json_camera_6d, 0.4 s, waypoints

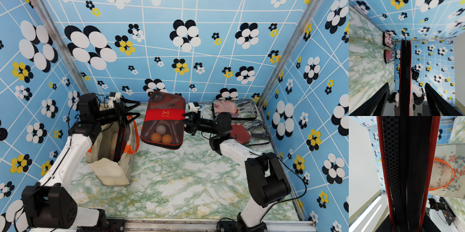R 11 16 749, -98 -20 -4, -16 62 77, 26. L -156 -28 744, 89 -25 39, 16 -62 -77, 67. Camera 914, -1 -63 -78
{"right": {"position": [0.011, 0.016, 0.749], "rotation": [0.126, -0.758, 0.640, -0.157, 0.621, 0.768], "gripper": 0.026}, "left": {"position": [-0.156, -0.028, 0.744], "rotation": [-0.430, -0.748, 0.506, 0.163, -0.616, -0.771], "gripper": 0.067}}

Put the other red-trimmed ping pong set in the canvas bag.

{"right": {"position": [0.011, 0.016, 0.749], "rotation": [0.126, -0.758, 0.640, -0.157, 0.621, 0.768], "gripper": 0.000}, "left": {"position": [-0.133, -0.018, 0.743], "rotation": [-0.462, -0.738, 0.492, 0.165, -0.616, -0.770], "gripper": 0.068}}
